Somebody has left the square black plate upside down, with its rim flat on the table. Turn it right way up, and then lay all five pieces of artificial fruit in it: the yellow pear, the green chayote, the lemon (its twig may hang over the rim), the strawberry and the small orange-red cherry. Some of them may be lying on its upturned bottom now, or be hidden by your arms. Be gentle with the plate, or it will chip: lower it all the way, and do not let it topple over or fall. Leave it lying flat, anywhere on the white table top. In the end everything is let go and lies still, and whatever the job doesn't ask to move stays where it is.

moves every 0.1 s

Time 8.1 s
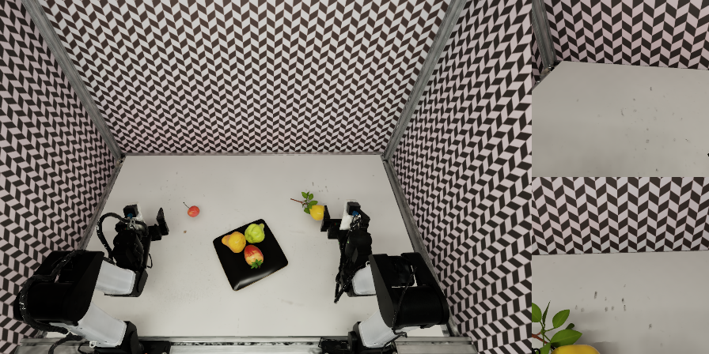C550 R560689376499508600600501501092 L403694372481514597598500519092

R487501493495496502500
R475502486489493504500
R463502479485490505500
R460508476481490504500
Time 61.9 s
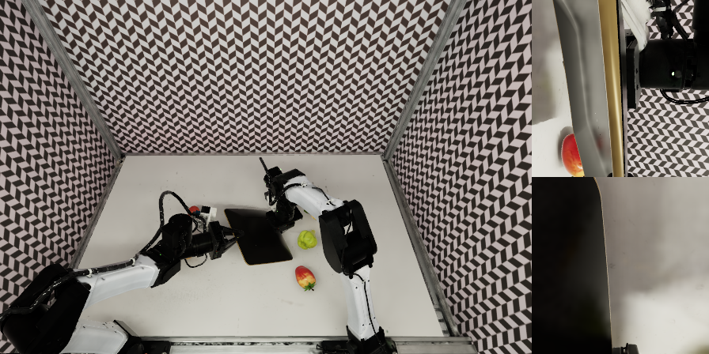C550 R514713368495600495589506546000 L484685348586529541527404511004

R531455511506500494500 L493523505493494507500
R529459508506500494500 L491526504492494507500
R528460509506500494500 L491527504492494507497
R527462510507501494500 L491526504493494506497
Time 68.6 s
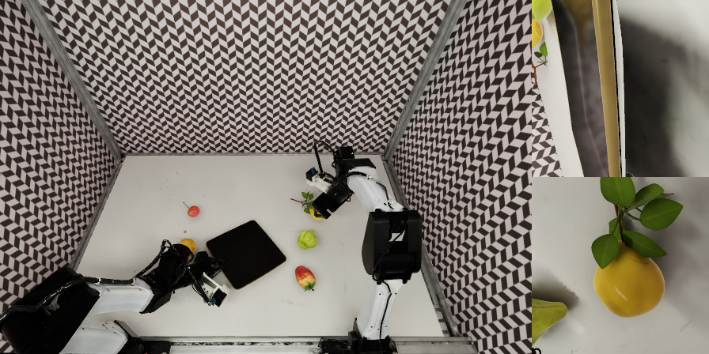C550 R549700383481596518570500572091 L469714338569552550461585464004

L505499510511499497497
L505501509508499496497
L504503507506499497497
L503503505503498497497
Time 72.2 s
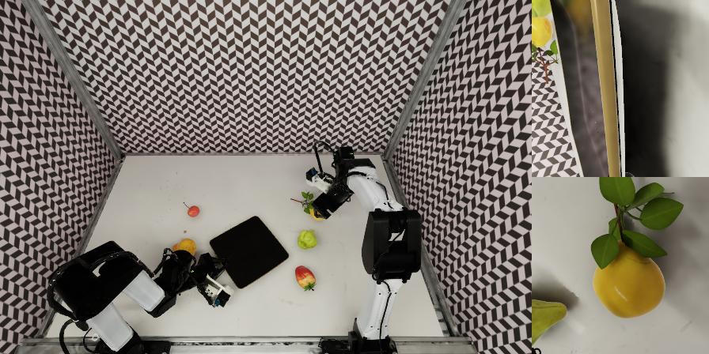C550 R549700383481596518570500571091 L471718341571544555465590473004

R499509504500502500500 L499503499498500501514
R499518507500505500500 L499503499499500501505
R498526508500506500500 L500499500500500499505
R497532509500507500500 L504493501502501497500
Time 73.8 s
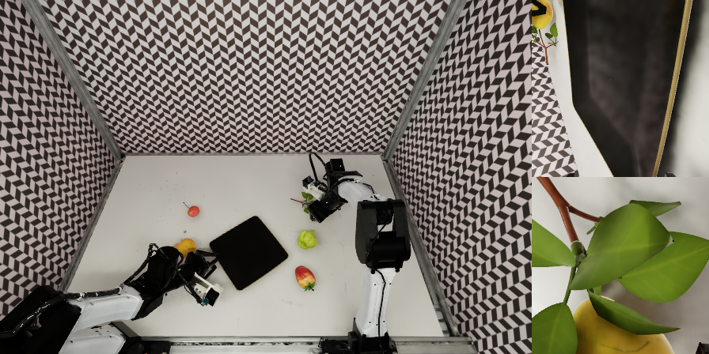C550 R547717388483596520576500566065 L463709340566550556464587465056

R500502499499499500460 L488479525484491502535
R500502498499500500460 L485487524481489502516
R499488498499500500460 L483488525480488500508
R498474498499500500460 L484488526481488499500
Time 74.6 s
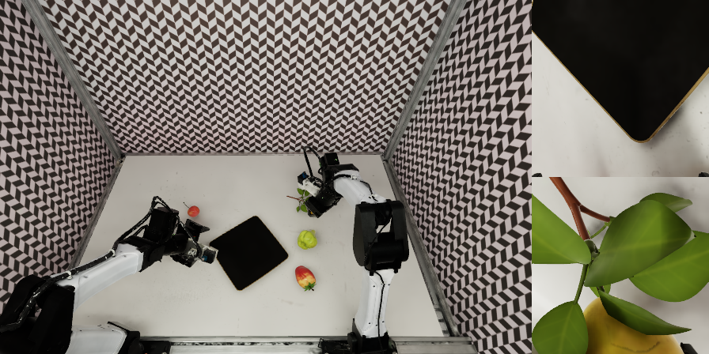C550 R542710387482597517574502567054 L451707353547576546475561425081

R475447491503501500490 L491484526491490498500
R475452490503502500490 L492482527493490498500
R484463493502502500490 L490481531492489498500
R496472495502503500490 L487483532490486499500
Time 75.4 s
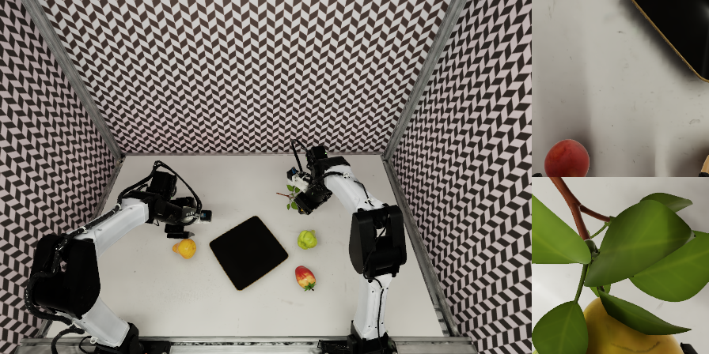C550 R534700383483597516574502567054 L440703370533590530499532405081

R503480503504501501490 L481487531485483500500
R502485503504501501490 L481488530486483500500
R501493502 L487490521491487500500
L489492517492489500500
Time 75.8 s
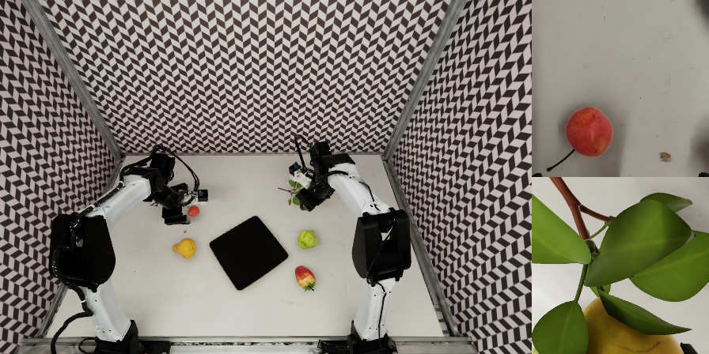C550 R534695383482596520575500566054 L435702378527594522513519403081

R500504500 L490492516492490499500
R500504500 L490491523494490499500
R499504500 L491492520496491499500
R500504500 L493496515497493499500
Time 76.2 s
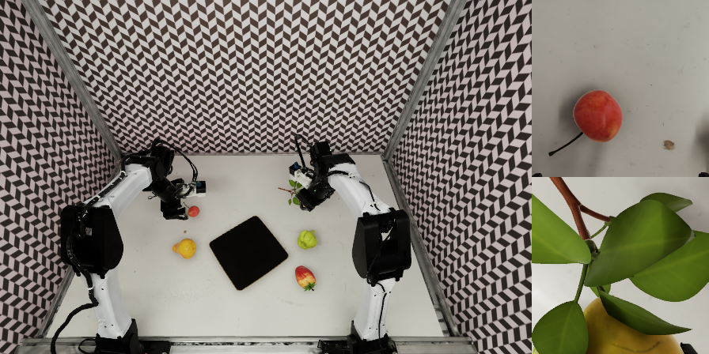C550 R534695383482596520575500566054 L431702381524596513524507403081

R500504500 L496498513498494499500
R500504500 L497499514498494499500
R499504500 L497500516499494499500
R500504500 L496499517500494499500
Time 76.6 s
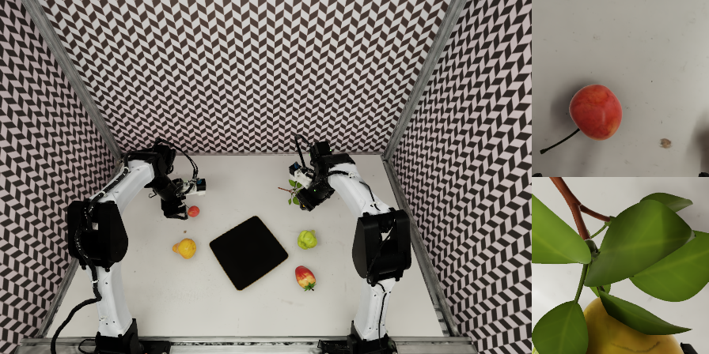C550 R534695384482596520575500566054 L430704382523597507529500404081

R500504500 L496499516500494499500
R500504499 L497497515502496499500
R500503499 L499495514503497499500
R500503499 L500494512505499498500
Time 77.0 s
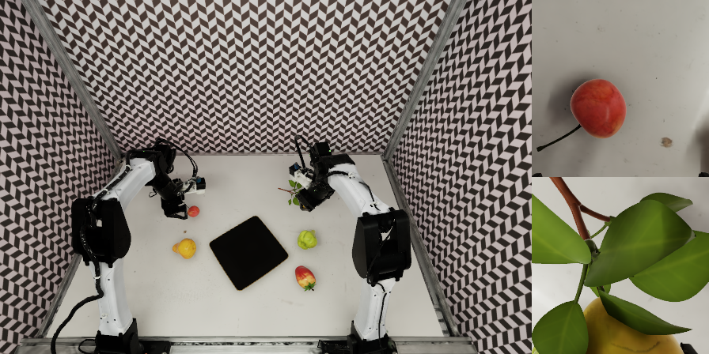C550 R534696383482596520575500566054 L429705382522598503533496406081

L500493513506499498500
L501494514506500498500
L501494514506500498500
L501494513506500498500
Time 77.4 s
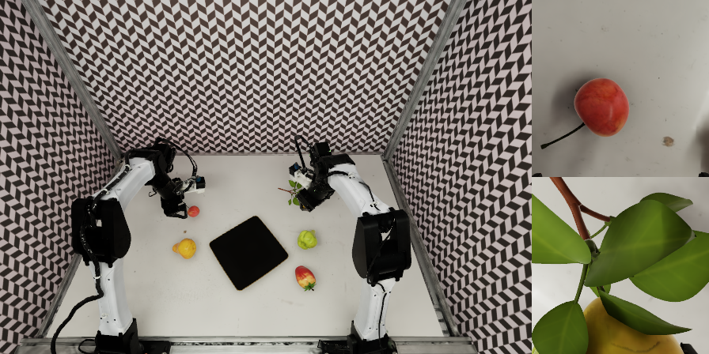C550 R534696383482596520575500566054 L429704383522597505534497406081

L501495511505500498500
L502497507503501499500
L503498505
L503499503
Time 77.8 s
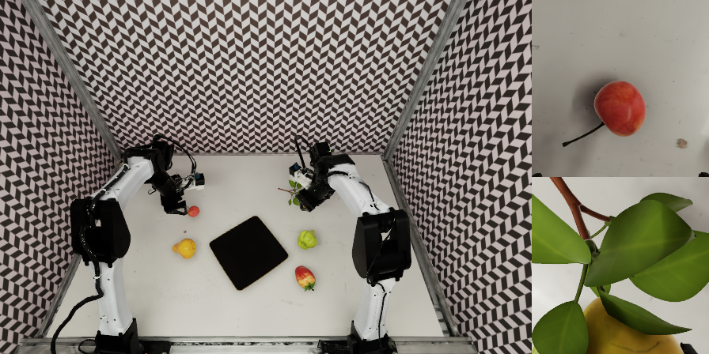C550 R534696383482596520575500566054 L428703385522597509534500406081

L502501500
L502502498
L501502498
L501501499
hold
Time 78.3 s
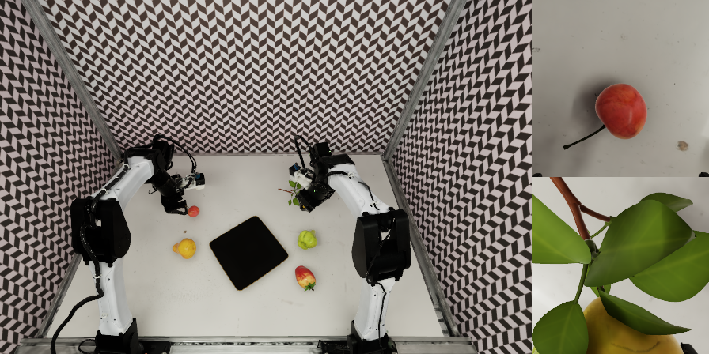C550 R534696383482596520575500566054 L429703386523597509534500406081

hold
hold
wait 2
R487501496498507499490 L503508500500497500500
R474502492497515498490 L507517501500495500500
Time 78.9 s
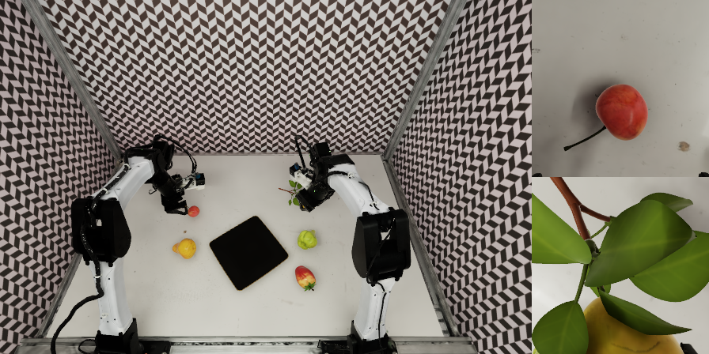C550 R535696383483597520576501565054 L429704386523597509534500406081

R465502488496521497490 L508526502500493500500
R459502486497524497490 L510531502499492500500
R463501487498528497490 L509532505500493500500
R467500489499531496490 L508533506501495500500
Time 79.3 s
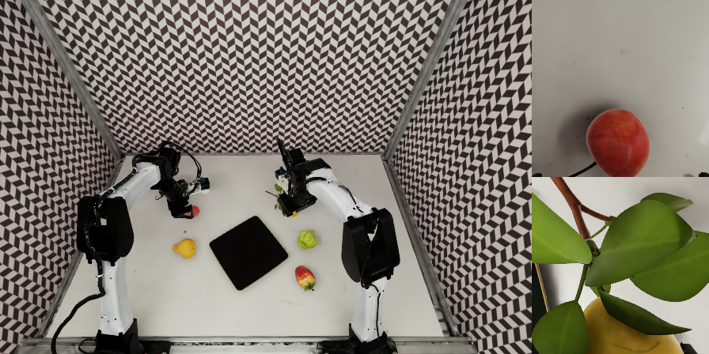C550 R521698378487598518586502551054 L432711386523597509537500407081

R468499490501532496490 L507532505501496500500
R467497490503532497490 L506531504501497501500
R466495491505531497490 L504522504501497501500
R466494492506532498490 L502514503501497501500
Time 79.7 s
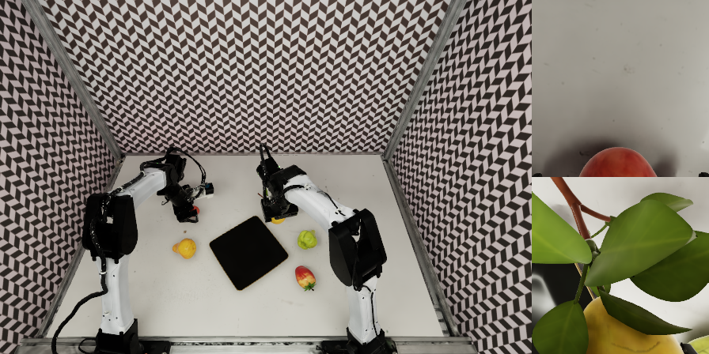C550 R507700372496598520597499524054 L434719387523597510538500408081

R466495493508532499490 L500507501500497501500
R468497492508531499490 L499506499500497501500
R468502492509529500490 L499506498
R467506494510526500490 L499506498
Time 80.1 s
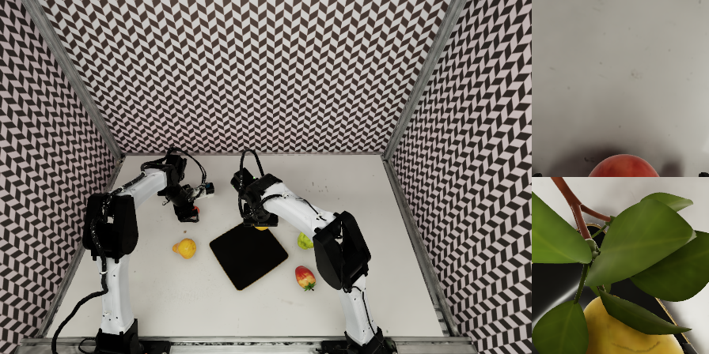C550 R495703367502597524600499498054 L434720388524597511539500408081

R478504498508520500490 L499504497
R484512503507514500490 L499503498499499501460
R489519507507509500490 L499501499500499501460
R493517508507506500490 L499500500500500501460
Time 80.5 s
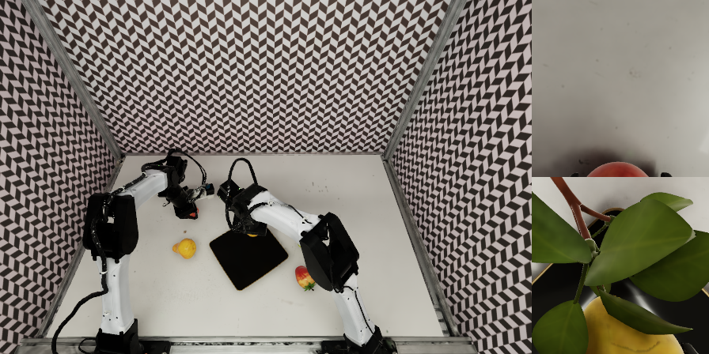C550 R490709365504597526599500486054 L434721388523597510541500409041

R497522506505504498490 L499500500500500501460
R498522505505502498490 L499500500500500500460
R497514505505501499490 L500486499500500500460
R499507504504500499490 L501472499500500500460
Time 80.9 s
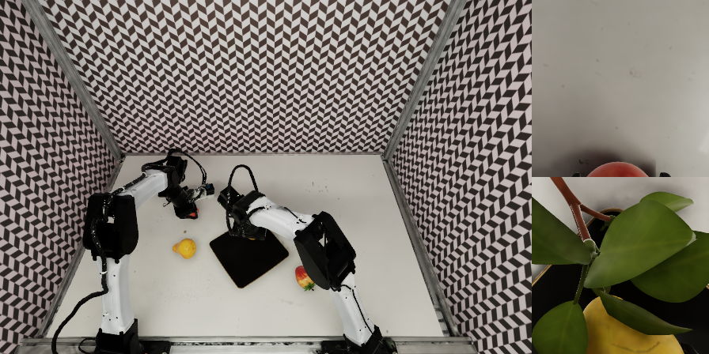C550 R489715366504596528599500484054 L434721387522597510541500409041

R499503502503500498490 L507460494
R501503501 L513449492
R502503500501500497490 L516448489
R503503500501501497490 L520446486
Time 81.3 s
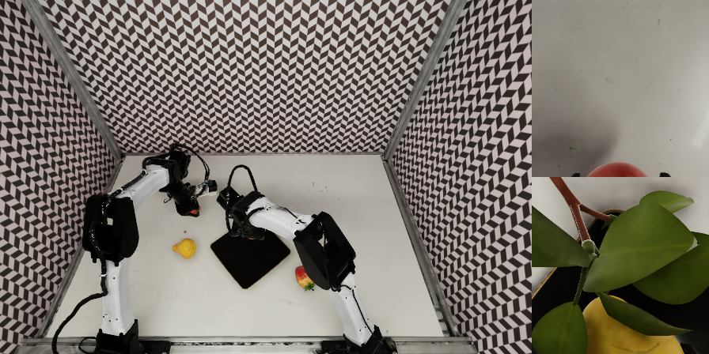C550 R488714366504596529599501484054 L438712385522597508540499408041

R503503500 L522449483
R503503500 L521454482
R503503500 L514465488
R503503500 L505473495
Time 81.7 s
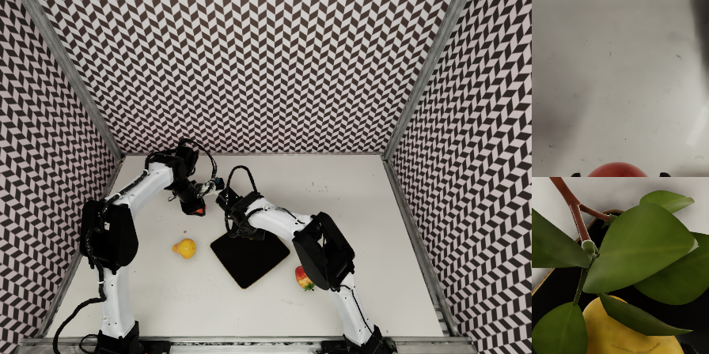C550 R489715366506595530599499484054 L445704380522597508539498408041

R502502500500500499514 L499480500502498499490
R501501499499500500514 L498482502503499499490
R501500499499500500513 L498481503504499499490
R499497500 L498481503504499499490
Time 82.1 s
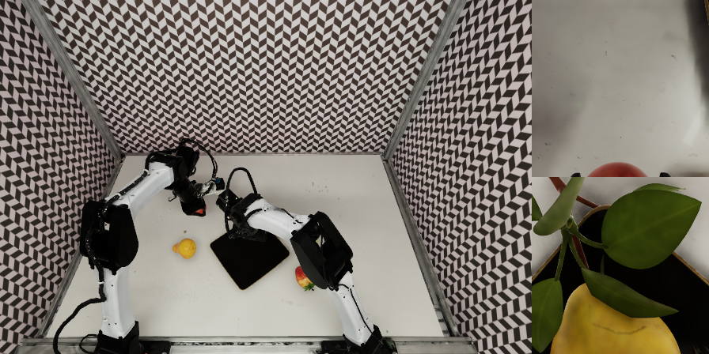C550 R489717366507595529599498484067 L445703379521597507540498408041

R498494500 L499483503504499499490
R497493501 L499487503503500499490
R497493501 L499494501
R498493501
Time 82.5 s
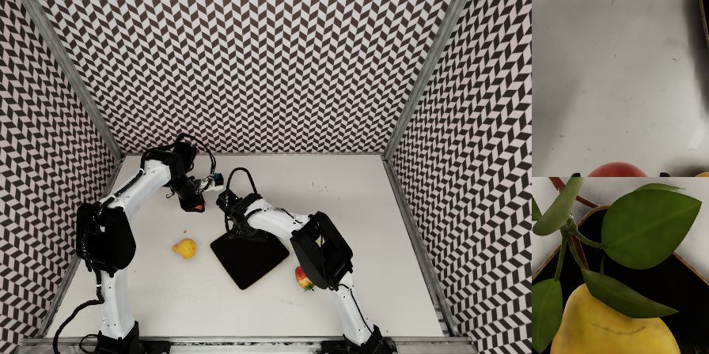C550 R489717366507595529599497484067 L445698380522597511540501409041

R498480501 L499502499
R498467501 L500502499
R506456500500499503525 L500502500
R514449498499498505525 L500502500
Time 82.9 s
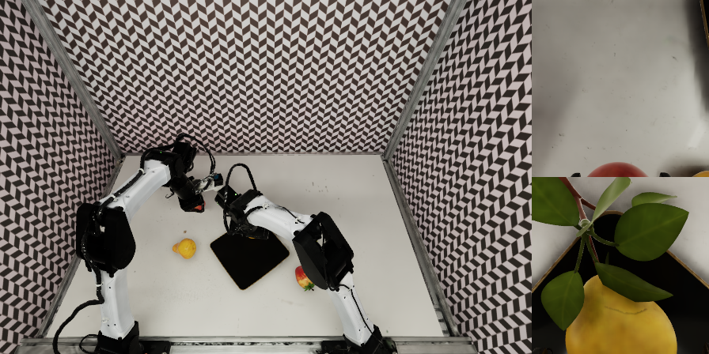C550 R489711366507595529599498484085 L445698380522597511541501409041

R519452494498498504513 L500502500
R529462493496496505500 L500502500
R534474490494495505500 L500502500
R538483487492494505500 L500502500
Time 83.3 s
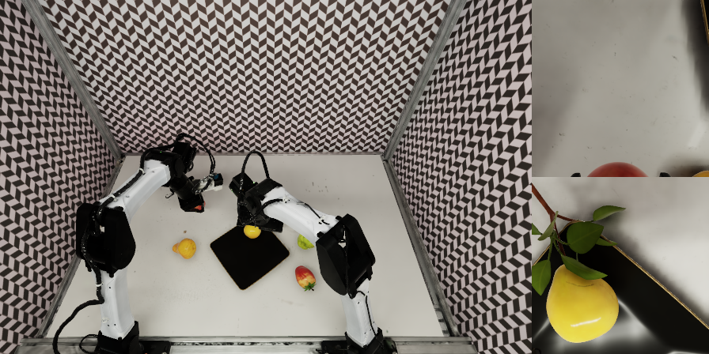C550 R497701366502596527599502484091 L445698380522597511541501409041

R540488485491493506500 L501502500
R539490485491492507500 L501502500
R537492485492491507500 L501502500
R536491486492491507500 L501502500
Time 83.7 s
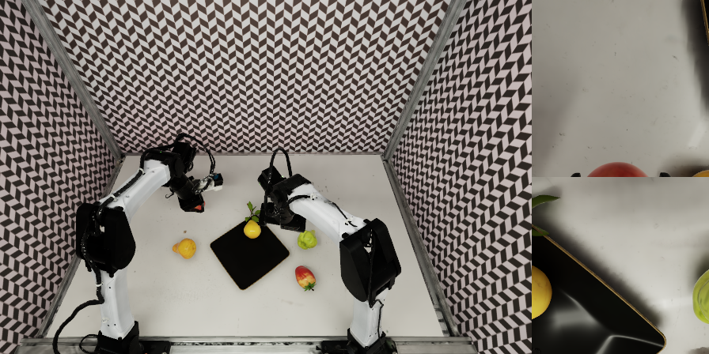C550 R512699363498598519599505485091 L445698380522597511540501409041

R536491485493490508500 L501502500
R535492485493490508500
R533493484493490507500
R526494486494490507500
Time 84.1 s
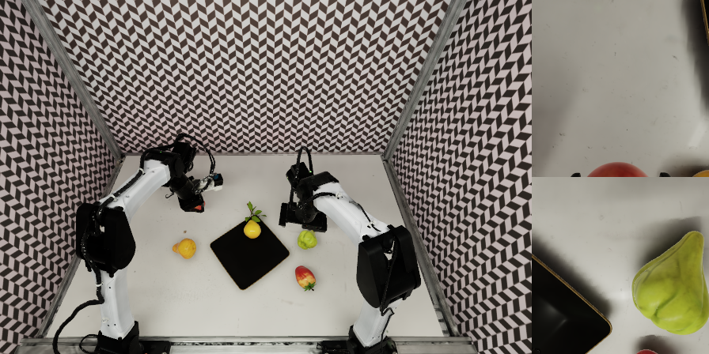C550 R526697361493599512599509487091 L445698380522597511540501408041

R520496487494491506500
R515497487495492506500
R511496489496493505500
R507498490497494505500
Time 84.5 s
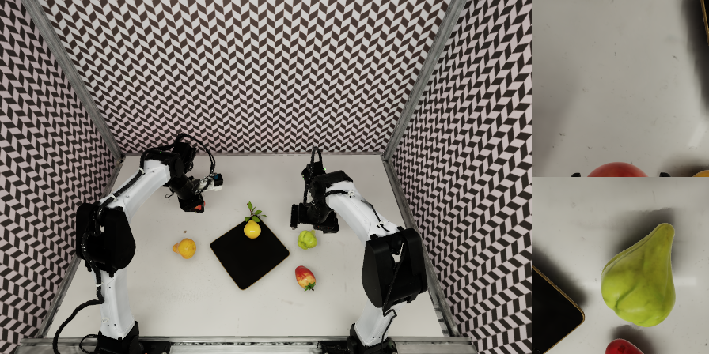C550 R534697360489599506599512491091 L445698380522597511540501408041

R504500491498494505500
R503502492498495505500
R503503493498495504500
R502502495499496504500
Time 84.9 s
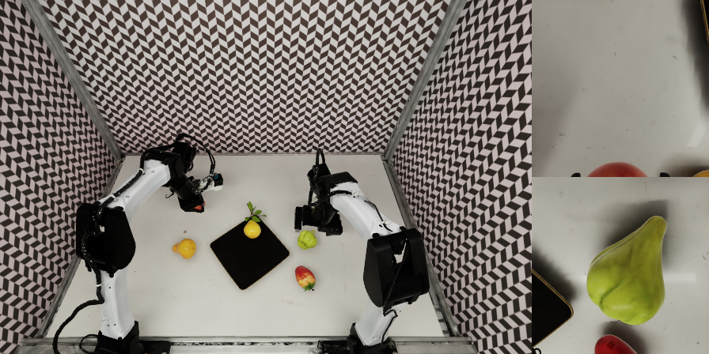C550 R536699358487599503599513493091 L445699380522597511540501408041

R502503495499496504500
R501502496499497504500
R499499498500497504500
R497498499501497504500
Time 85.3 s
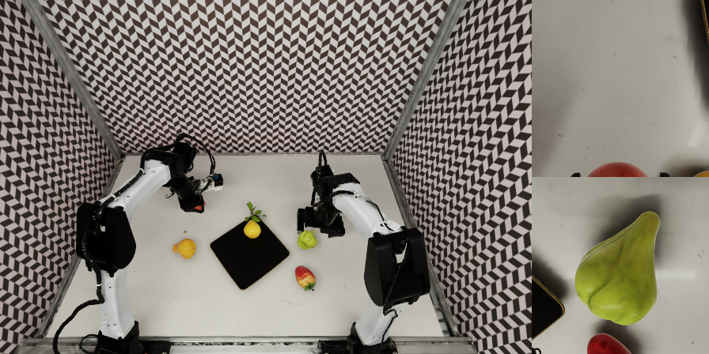C550 R538700357486599501599514494091 L445699380522597510540500408041

R496498499501497503500
R496498499501498503500
R496498499501498503500
R497498499501498503500
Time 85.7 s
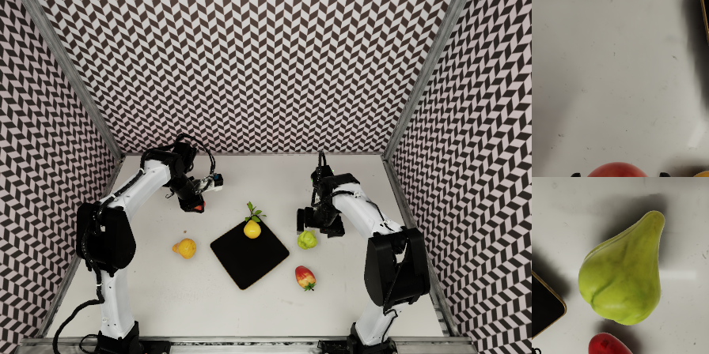C550 R537700357485599501599515495091 L445699380522597510540500408041

R498497500
R499497501
R500498501
hold
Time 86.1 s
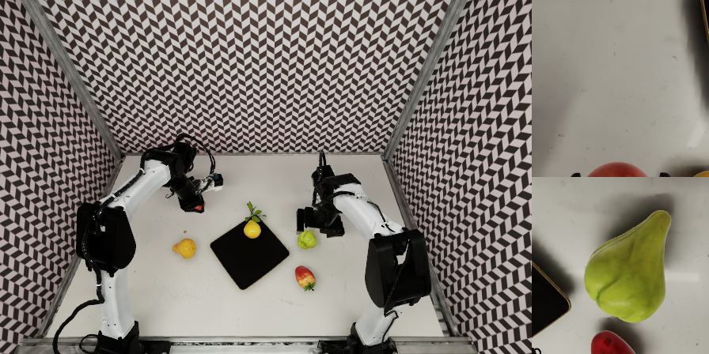C550 R537700357483599501598517497091 L445699380522597510540500408041

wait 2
R499509502500502499500 L509501493498492501490
R497518504500503499500 L519502486497485503490
R496526504499504499500 L526503480496478504490
R495531504499505499500 L528501476496474505490
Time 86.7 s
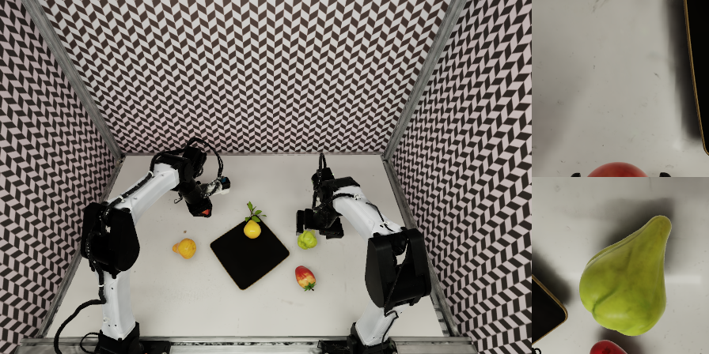C550 R537703357483598502598517495091 L452702376519598507549497413041

R494535505499504499500 L524496479499470505490
R493538504498503499500 L520491482502468505490
R492536504 L520489483504467504490
R493534504 L521490484505467504490
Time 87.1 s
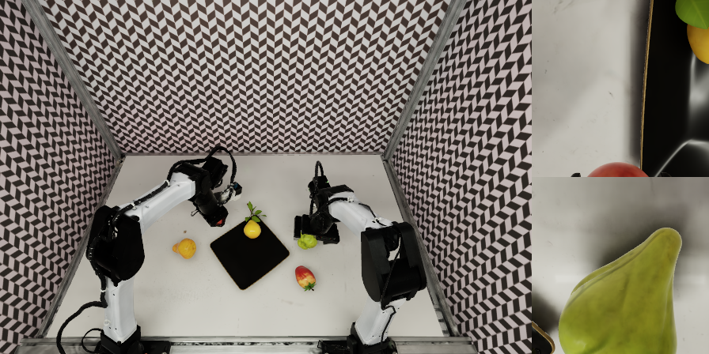C550 R536712358483599502598517493091 L462704368513599508569497427041

R494525503 L521491484505466503490
R496517503 L521492485506466503490
R497511502 L520492485507466502490
R498510500 L520491485508466501490
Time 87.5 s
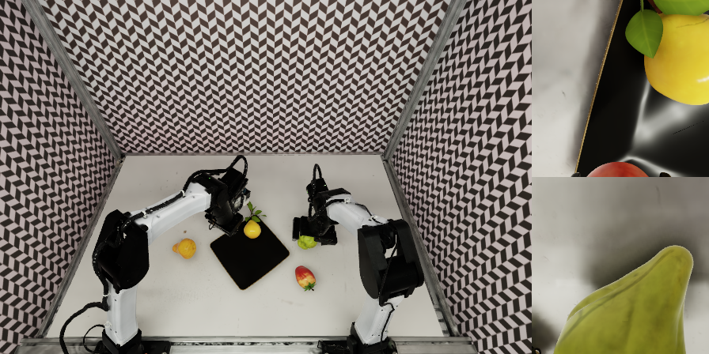C550 R535715359483598503598518493091 L472705361507599511585500448041

R498510499 L520491485509466499490
R498510498497501499500 L520491486510466498490
R499509497497501499460 L521497486510468498490
R500505498499500499460 L522501486510470497490
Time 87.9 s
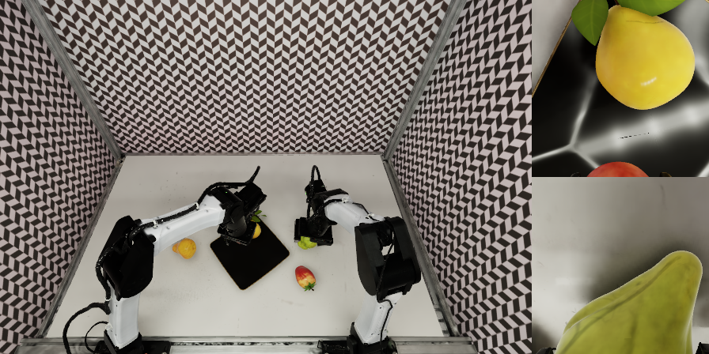C550 R534717358483599502598517492067 L481706354504598517596502471041

R500502499500500499460 L516514490509477498490
R501501499500500499460 L510525495507484499490
R501501499500500499460 L503524502506489500490
R501490499500500499460 L500524506505492500490
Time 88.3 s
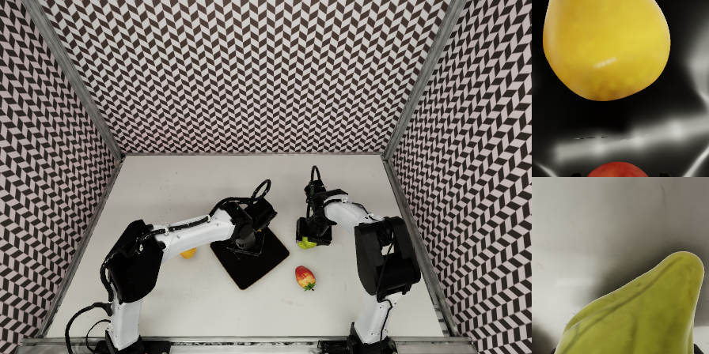C550 R534717358483599502598517491060 L486713350503598520599500483041

R501478499 L498525508505494501490
R500464500 L496518507505495501490
R500450501 L496510507504496502490
R500454502 L495503507504496502490
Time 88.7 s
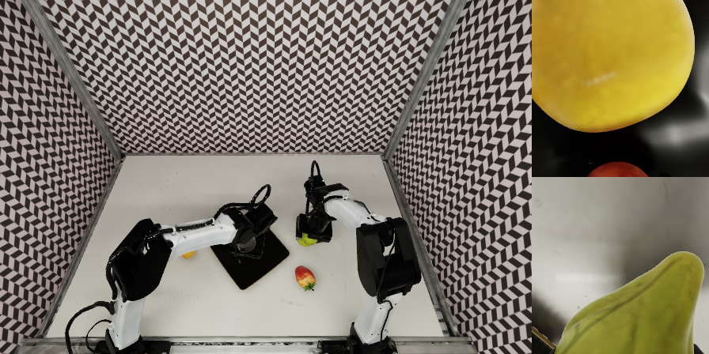C550 R534710359483599501598517492060 L487719350504598521599500485041

R501450500 L495500506504496502490
R502450496 L494500506504497502490
R502456496 L494500505504497503490
R502467496 L494500504503497503490
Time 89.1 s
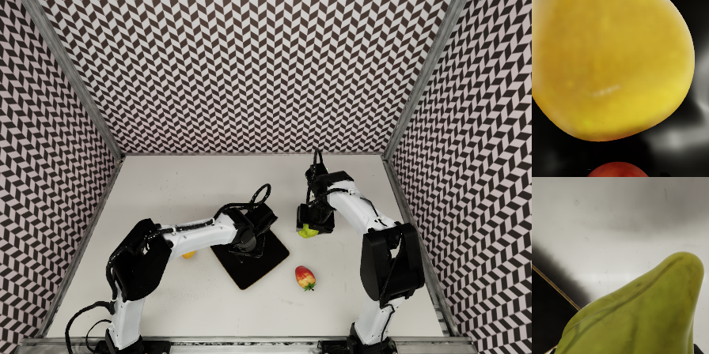C550 R533701360483599502598517492060 L487719351503597523599500486041

R503479494 L495500501502498502490
R503485495 L496501500
R502486499 L498501499
R501486501 L500499500500500500514
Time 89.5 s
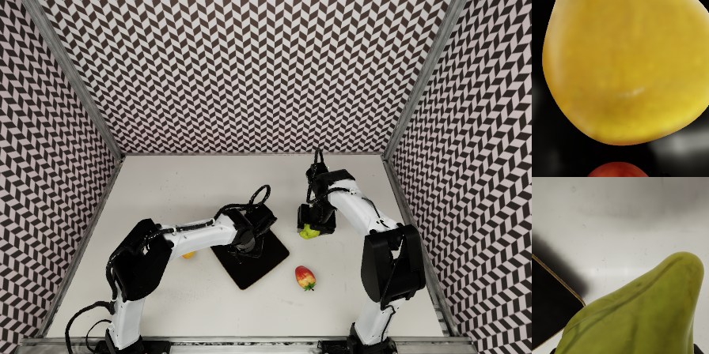C550 R534698358484599499598516491060 L485719352500597525599503488041

R501487502 L501498500500500499514
R501489502 L501498500500501499513
R501494501 L501498500
L501498500
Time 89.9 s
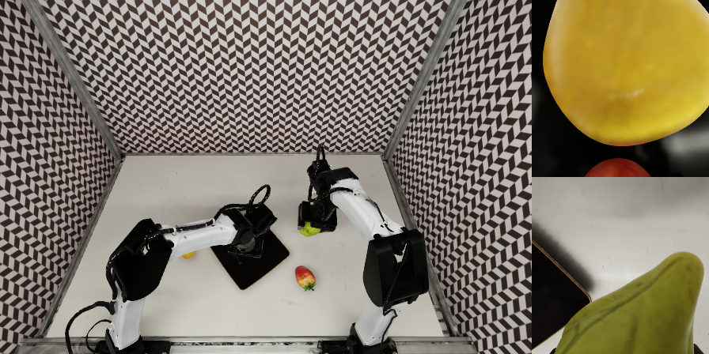C550 R534695358483599502598517492060 L485719352500597525599502488053

R501502501
R501502501
R500502501 L501498499
R500502501 L500484499
R500502501 L499469499
R500502501 L494458500499506501539
R500502500 L490450502498511502539
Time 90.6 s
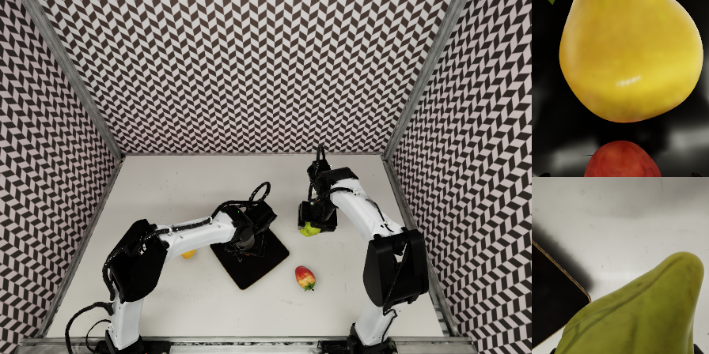C550 R534695358483599502598517492060 L485713352501597524599503486081

R500502500 L483457501497518503519
L475468499494522506500
L470480497493526507500
R499502500 L471484496493528506500
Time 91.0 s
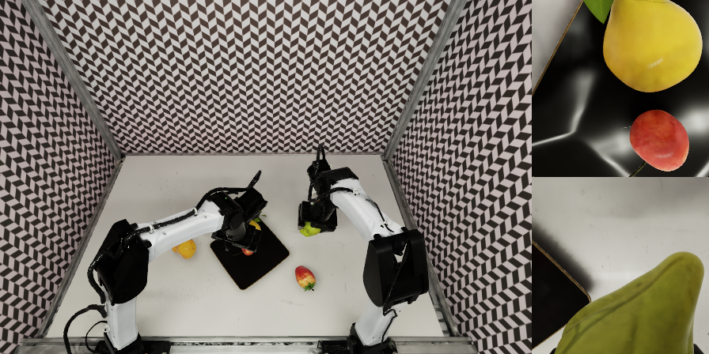C550 R534695358483599502598517492060 L479705353500598521595506471091

L472485497493529504500
L472486496493530503500
L471491494493531503500
L470494493493531503500
